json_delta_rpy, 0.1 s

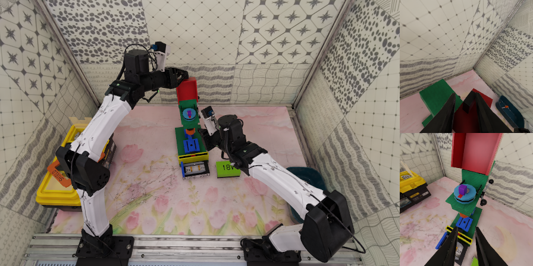R 364 -52 268, 73 53 -42, 60 -80 3, 31. L 513 33 408, 67 -70 -26, -59 -71 39, 35. Camera -120 -50 883, 60 2 -80, 2 -100 0

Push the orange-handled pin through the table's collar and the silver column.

{"right": {"position": {"x": -0.5, "y": 0.3, "z": -0.6}, "rotation": {"roll": -0.1, "pitch": 0.2, "yaw": 0.2}}, "left": {"grip": 0.37}}
